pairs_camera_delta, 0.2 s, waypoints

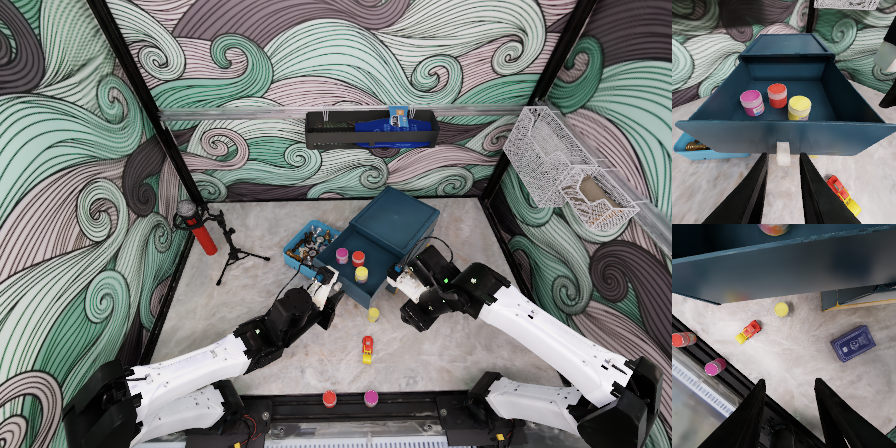R 185 213 739, -22 44 87, 72 -53 45, 51. L -2 168 762, 58 -32 75, 78 47 -41, 32. Camera 871, -1 -65 -76

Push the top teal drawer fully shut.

R: position x=+0 y=+0 z=+0 grip=+1 | L: position x=+16 y=-16 z=+10 rotation rx=+0.9 ry=+1.7 rz=-0.3 grip=+1
